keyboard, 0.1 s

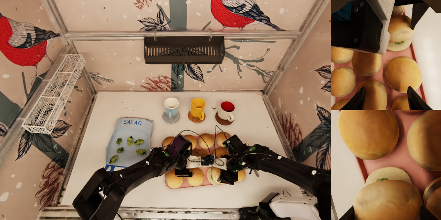R 239 844 279, -36 93 -1, 23 10 97, 69. L 106 792 298, 56 82 15, -6 22 -97, 62. Camera 897, -1 79 61, 100 1 0

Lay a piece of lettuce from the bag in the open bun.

R> a3 f2 l3 x2 L> a14 r1 w3 j1
